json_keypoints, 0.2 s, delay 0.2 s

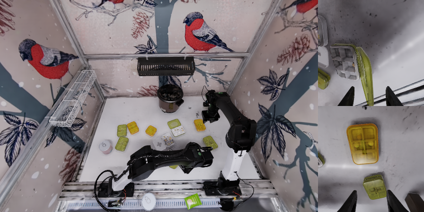R 379 -283 124, -2 -1 -100, 5 -100 0, 42. L 122 -69 74, 23 19 -95, -73 -62 -30, 42. Camera -118 50 887, 65 0 -76, -1 -100 -1
{"right": {"points": [381.7, -282.4, 243.7, 377.6, -252.1, 123.6, 381.0, -313.8, 123.9]}, "left": {"points": [94.6, -92.1, 188.6, 99.6, -88.2, 64.8, 144.8, -50.0, 83.4]}}

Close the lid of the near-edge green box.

{"right": {"points": [381.7, -282.2, 243.6, 377.6, -252.3, 123.4, 381.1, -313.7, 123.8]}, "left": {"points": [111.5, -79.8, 180.3, 112.5, -72.4, 56.5, 156.3, -31.8, 75.1]}}
